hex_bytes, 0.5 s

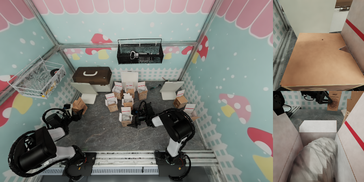R -62 730 307, -95 30 -1, -1 -1 100, 92. L -484 703 377, 15 33 93, 99 1 -16, 70. Camera 795, 0 77 63, 100 0 0

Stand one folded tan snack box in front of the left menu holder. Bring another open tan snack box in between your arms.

8BC7CF57883A7FF81C000808594917A91833731539
